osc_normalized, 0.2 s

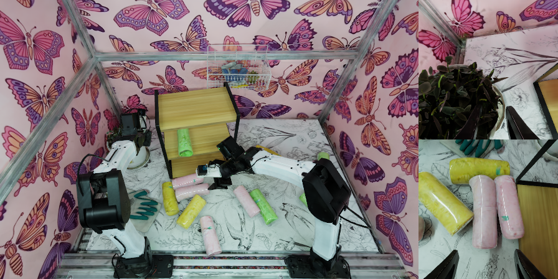R 288 76 110, 0 65 -76, 97 19 17, 65. L 477 377 181, 74 18 -65, 2 -97 -24, 27. Camera -129 66 867, 64 1 -77, 0 -100 -1

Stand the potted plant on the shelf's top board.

[0.001, -0.004, -0.017, -0.004, 0.003, -0.004, -0.45, 0.027, 0.023, -0.088, -0.006, 0.002, -0.002, 0.39]
